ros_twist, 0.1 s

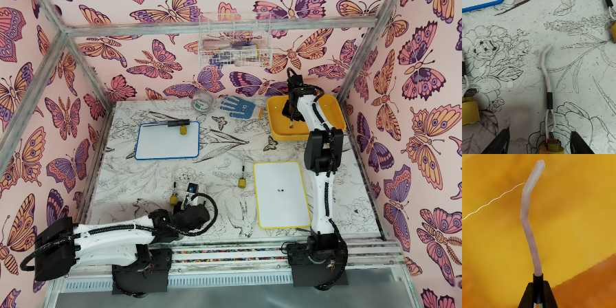R 564 -311 78, 35 -20 -91, -48 -88 1, 8. L 164 118 75, 63 -19 -75, -28 -96 0, 56. Camera -150 -9 974, 51 -1 -86, -4 -100 -1

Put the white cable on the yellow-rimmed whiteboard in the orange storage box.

right_twist: {linear: {x: 0.016, y: -0.013, z: -0.123}, angular: {x: 0.00, y: 0.05, z: -0.04}}
right_gripper: {position: 0.000}
left_twist: {linear: {x: -0.145, y: -0.023, z: -0.010}, angular: {x: -0.01, y: 0.03, z: -0.10}}
left_gripper: {position: 0.056}
